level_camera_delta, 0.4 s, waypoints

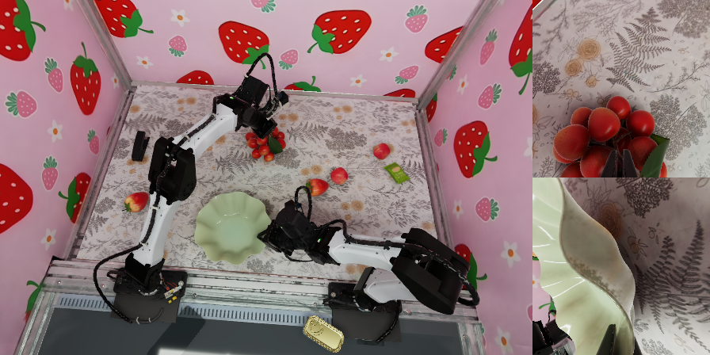R -6 901 279, -67 70 25, 65 71 -26, 8. L 21 851 637, 48 82 32, 56 -1 -83, 5. Camera 959, 1 88 47, 100 -1 0

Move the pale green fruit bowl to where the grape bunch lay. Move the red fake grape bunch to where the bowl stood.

R499500497501499502492 L502498500500498500495
